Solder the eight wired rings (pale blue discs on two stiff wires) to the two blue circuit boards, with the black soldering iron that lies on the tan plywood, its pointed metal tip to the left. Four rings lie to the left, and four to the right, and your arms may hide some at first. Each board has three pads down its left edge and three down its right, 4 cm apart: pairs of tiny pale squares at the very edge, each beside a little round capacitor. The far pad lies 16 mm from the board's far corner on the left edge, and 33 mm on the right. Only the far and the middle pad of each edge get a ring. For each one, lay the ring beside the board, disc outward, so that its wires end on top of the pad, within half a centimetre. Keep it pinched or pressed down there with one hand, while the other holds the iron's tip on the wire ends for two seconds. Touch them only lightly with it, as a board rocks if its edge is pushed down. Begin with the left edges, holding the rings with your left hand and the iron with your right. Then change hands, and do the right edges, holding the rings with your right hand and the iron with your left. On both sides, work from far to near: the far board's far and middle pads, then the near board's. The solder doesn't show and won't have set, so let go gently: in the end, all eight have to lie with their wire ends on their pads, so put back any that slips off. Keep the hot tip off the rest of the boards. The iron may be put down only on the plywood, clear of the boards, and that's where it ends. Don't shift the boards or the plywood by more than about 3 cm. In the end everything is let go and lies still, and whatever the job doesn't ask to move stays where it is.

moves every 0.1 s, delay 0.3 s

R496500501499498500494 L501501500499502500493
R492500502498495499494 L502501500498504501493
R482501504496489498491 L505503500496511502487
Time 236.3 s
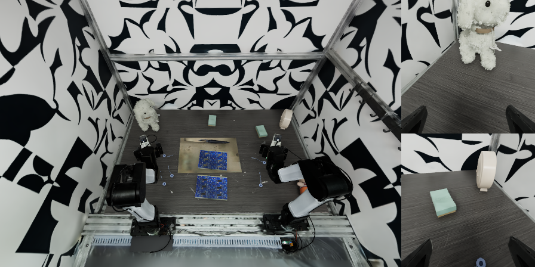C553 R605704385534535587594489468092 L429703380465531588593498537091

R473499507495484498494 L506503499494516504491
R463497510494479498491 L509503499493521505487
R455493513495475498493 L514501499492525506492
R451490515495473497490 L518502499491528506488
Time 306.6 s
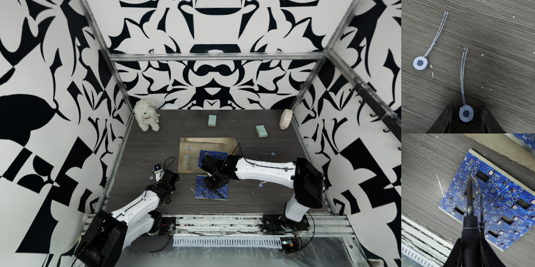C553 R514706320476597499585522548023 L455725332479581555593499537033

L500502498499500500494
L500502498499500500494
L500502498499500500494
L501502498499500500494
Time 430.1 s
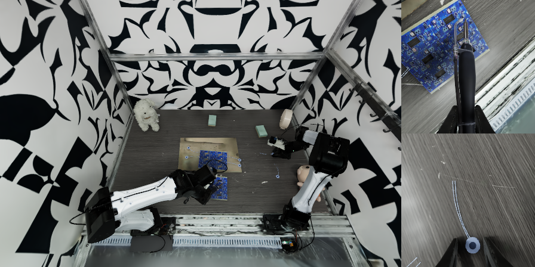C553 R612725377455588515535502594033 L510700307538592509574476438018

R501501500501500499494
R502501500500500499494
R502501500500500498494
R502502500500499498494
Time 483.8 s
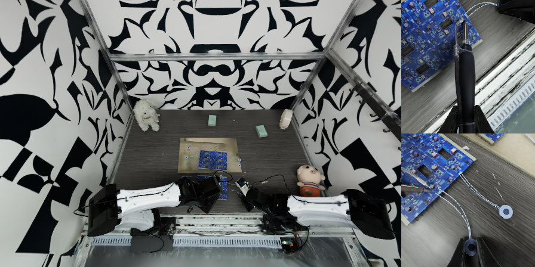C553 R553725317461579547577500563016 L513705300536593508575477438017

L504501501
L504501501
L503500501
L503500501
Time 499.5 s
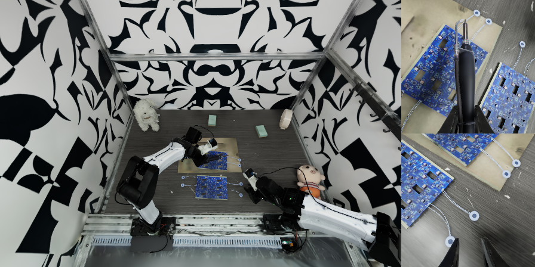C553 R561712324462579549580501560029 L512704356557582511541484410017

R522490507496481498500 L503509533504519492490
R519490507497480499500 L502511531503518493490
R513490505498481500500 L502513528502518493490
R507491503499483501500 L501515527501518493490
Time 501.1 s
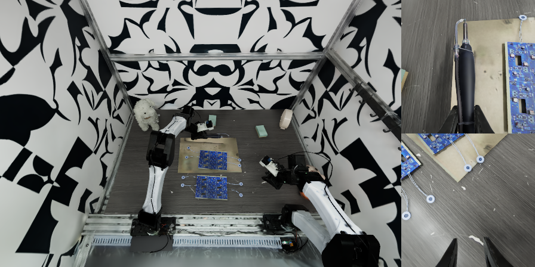C553 R583706334460584537568501573033 L512711400571571504500506400016

L501522489493503496490
L501522489493502496490
L501522489493502496490
L501522488493502496490
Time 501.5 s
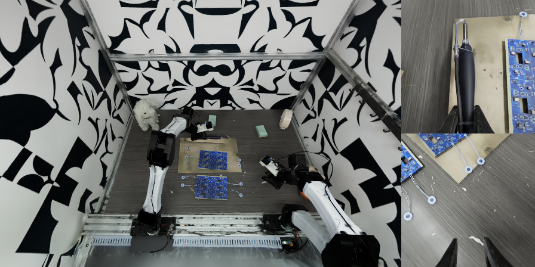C553 R583706334459583537568501573033 L512713400571571503499505400016

L500521487492502496490
L500520486491502497490
L500519486491502497490
L500519486491502497490
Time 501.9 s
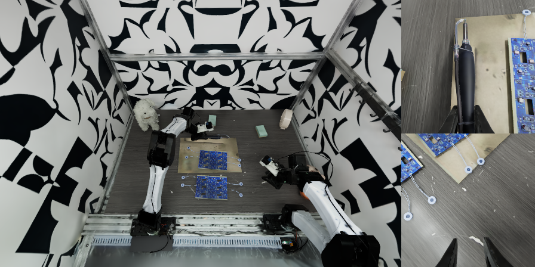C553 R583706334459583537568501573033 L512714401571570505499507400016

L500518486492502497490
L500516487492502497490
L500511490494502498490
L500503494497501498490
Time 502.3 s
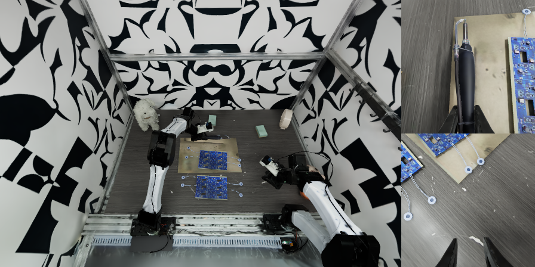C553 R583706334459583537568501573033 L512716400571570503499505400016

L500499497
L500497499
L500496500
L500496500
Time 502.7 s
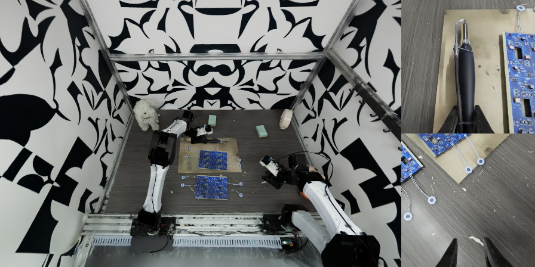C553 R583706334459583537568501573033 L512720398573568498498499400016

L500496500
L500496501
L500495502
L500495502
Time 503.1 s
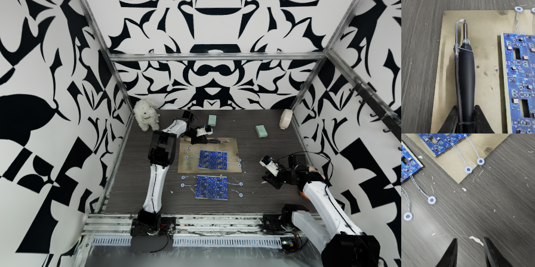C553 R583706334459583537568501573033 L512721397573568497498498400016

L500495502
L500496502
L500496502
L500496501
L500496502
L500496501
L500496501
L500496502
L500497501
L500498501
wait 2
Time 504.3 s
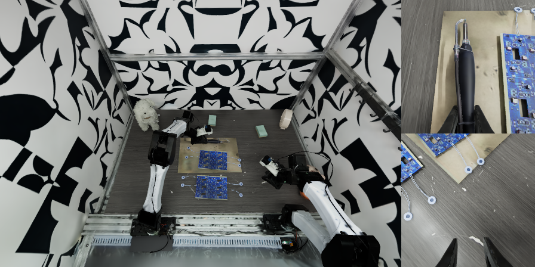C553 R583706334459583537568501573033 L512720397573568497498499400016

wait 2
L500502500
L500503500
L500506500
L500509500
L500509500
L500510500
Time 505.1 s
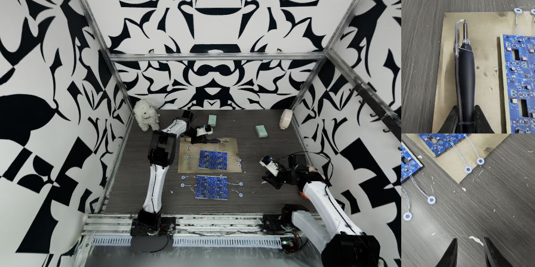C553 R583706334459583537568501573033 L512720397573568498498499400016

L500511499
L499512499
L499512498
L499511499
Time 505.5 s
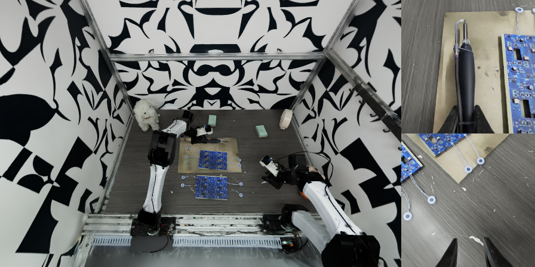C553 R583706334459583537568501573033 L512720398574568499498500400016

L499510499
L499510498
L499510498
L499510498
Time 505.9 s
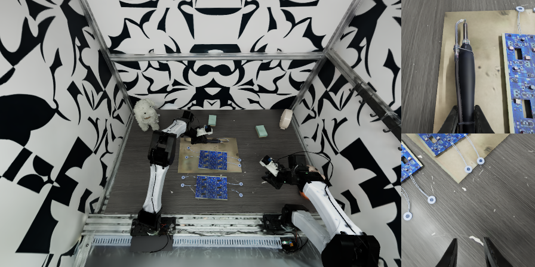C553 R583706334459583537568501573033 L512720398574568499498501400016

L500510498
L500509499
L499508499
L500508499
L500508499
L499508499
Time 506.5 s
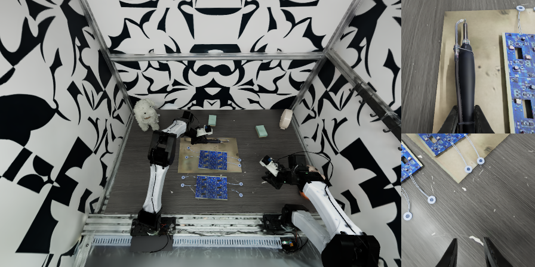C553 R583706334459583537568501573033 L512721398574568499498501400016

L499507499
L500505499
hold
hold
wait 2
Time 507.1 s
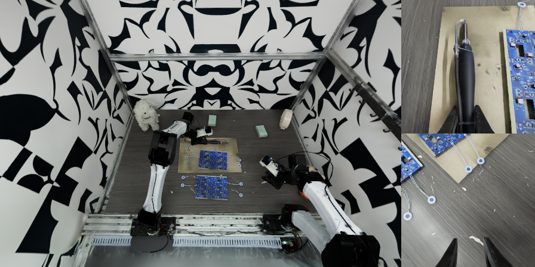C553 R583706334459583537568501573033 L512723397573568498498500400016

hold
hold
hold
hold
L500500500500500500508
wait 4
L500499500500500500514
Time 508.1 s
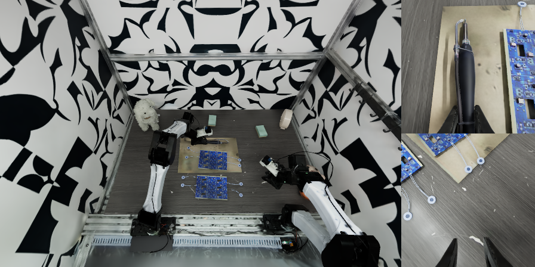C553 R583706334459583537568501573033 L512723397573568498498500400017

L500499500500500500512
L500500500500500500507
hold
hold
hold
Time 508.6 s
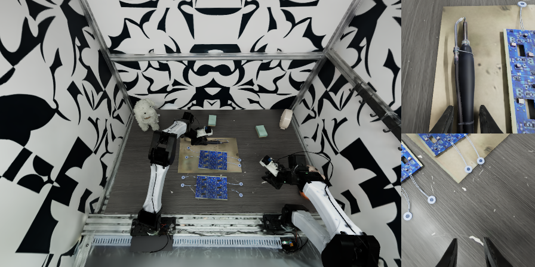C553 R583706334459583537568501573033 L512723397573568498498500400028

L500500499500500500514
L500500499500500500514
L500500499500500500508
hold
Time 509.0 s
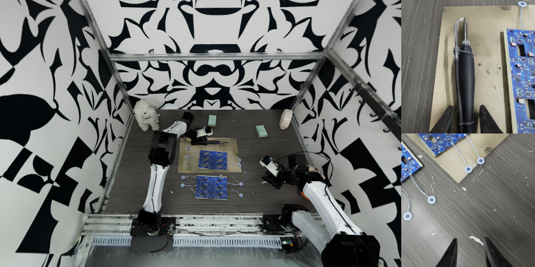C553 R583706334459583537568501573033 L512723397573568498498500400031

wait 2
L499493500
L498488500
L496474500
L493460501
L490451497
L487445493503500500500
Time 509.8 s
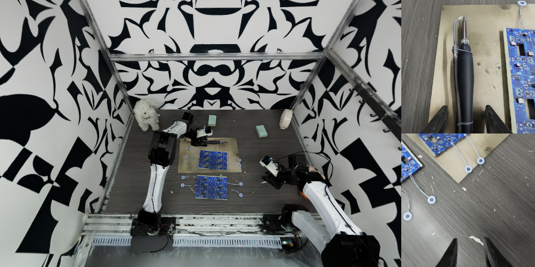C553 R583706334459583537568501573033 L512723396573568497498498400041

L482455479504501502500
L480469467503501503500
L481485465502501503500
L481493467503501504492
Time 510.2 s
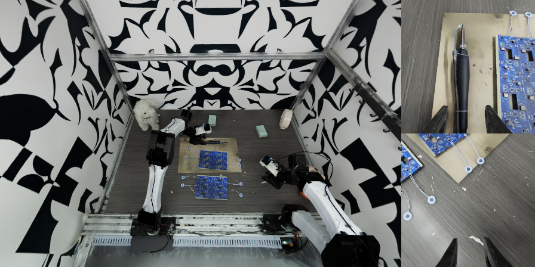C553 R583706334459583537568501573033 L510715395573568497499497400041

L481494470505501504492
L480493469506501504495
L480490469507501504500
L480490470508501503500
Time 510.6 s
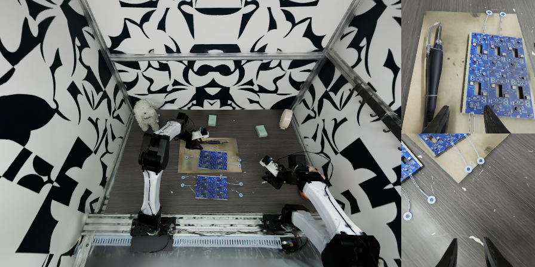C553 R583706334459583537568501573033 L504713382571570494498493400037

L479493470508501504500
L479495469507501504500
L479496469507501504500
L480496468506501504500
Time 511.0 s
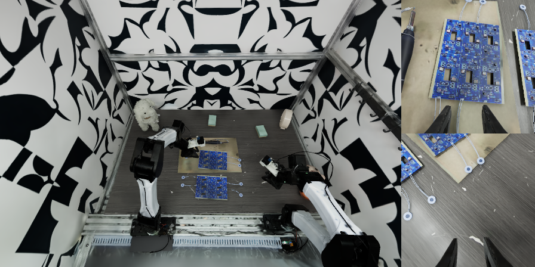C553 R583706334459583537568501573033 L499713369568573494498493400034

L479497467506501504500
L479498467506501504500
L479499467506501505500
L480501466505501505500
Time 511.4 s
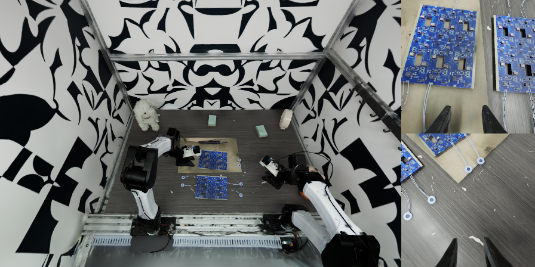C553 R583706334459583537568501573033 L492714354566575495498494400034

L480502467505501505500
L481503469504501504500
L485502479504502504500
L487502483504502503500
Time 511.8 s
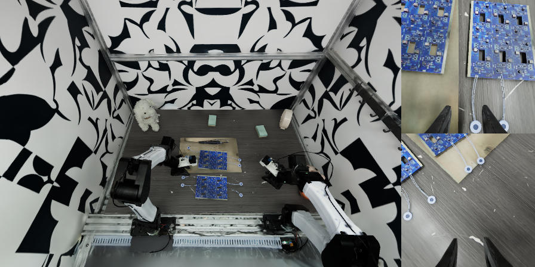C553 R583706334459583537568501573033 L487715343563577496499496400034

L489503484503502503500
L489504483503501503500
L490503486503501503500
L493501492503501502500
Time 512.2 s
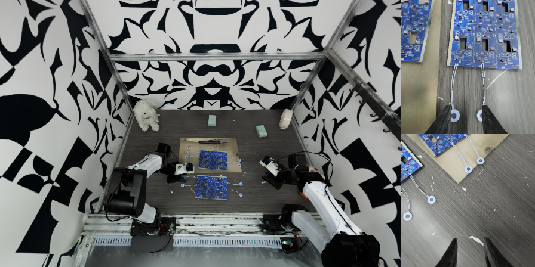C553 R583706334459583537568501573033 L483717335561579497499498400034

L494502496502501502500
L495504497502501502500
L496504498
L496505499
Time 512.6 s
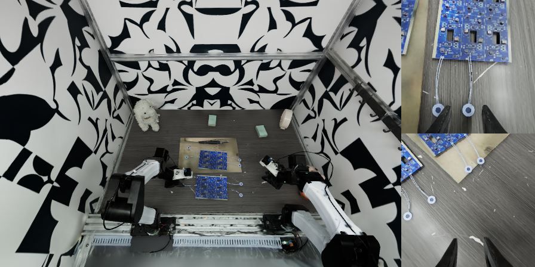C553 R583706334459583537568501573033 L481719331560580497499498400034

L497506501
L497506501
L497507500
L497505500
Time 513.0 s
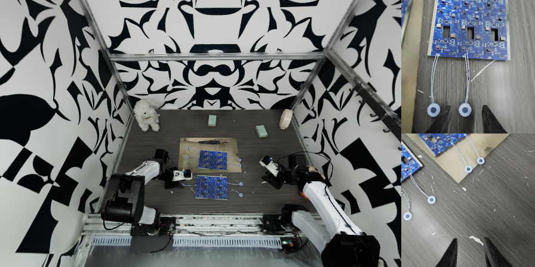C553 R583706334459583537568501573033 L480720330560580498499498400034

L497504500
L497502500
L497502499
L497502499
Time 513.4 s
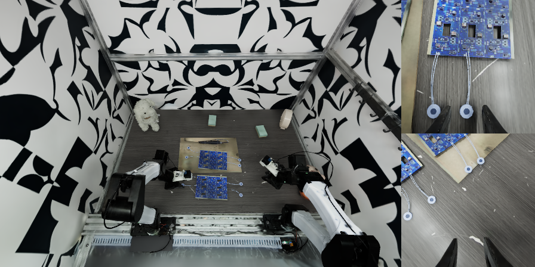C553 R583706334459583537568501573033 L480721330560580498498499400034

L497502499
L498502499
L498501499
hold
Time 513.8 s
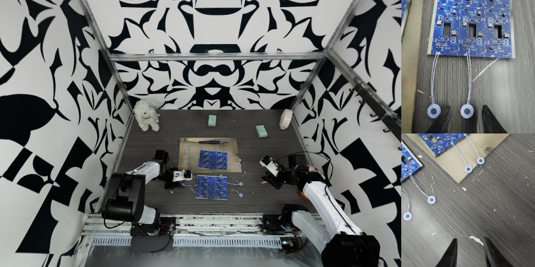C553 R583706334459583537568501573033 L480722330559580499498500400034

hold
hold
hold
L500501499500500500495
